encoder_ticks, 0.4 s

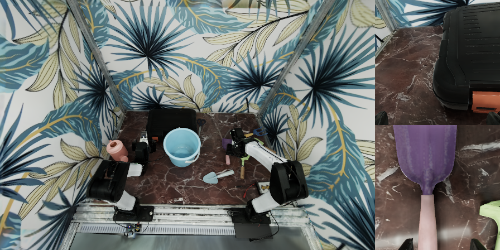R joints 12 91 58 -39 7 18, 336 -255 72, 31 -5 -95, -13 -99 1, 52. L joints -7 90 23 47 -19 3, 390 310 98, 91 21 -35, 16 -97 -17, 93. Camera -97 47 886, 62 -1 -78, 1 -100 3
2185,3085,2712,1605,2129,2252,52,1965,3067,2307,2579,1836,2082,93

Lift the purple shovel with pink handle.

2195,3131,2785,1479,2095,2272,51,1965,3067,2307,2579,1836,2082,93
